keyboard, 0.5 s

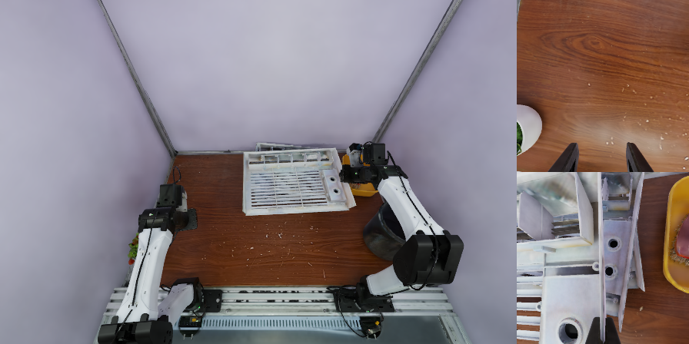R 328 669 525, -20 77 61, 98 22 5, 4. L -273 698 339, -7 91 41, 99 0 17, 41. Camera 891, -2 78 63, 100 2 0

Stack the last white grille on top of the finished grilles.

R> d11 r7 w72 i2 q1 j1 x4
